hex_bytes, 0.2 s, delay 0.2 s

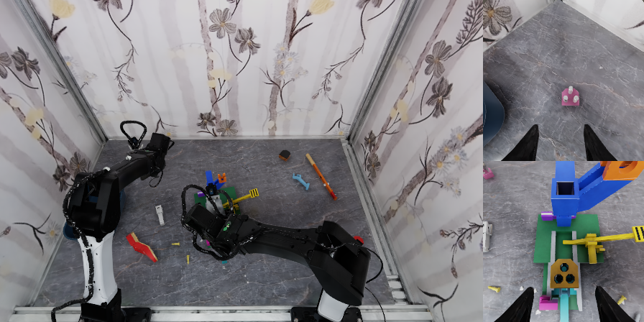R -85 762 400, -15 70 70, 98 0 22, 60. L -383 815 642, -52 71 48, 70 4 71, 43. Camera 903, 0 77 64, 100 0 0

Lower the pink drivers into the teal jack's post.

80080080080080080054D7F98098267FC8087FD840
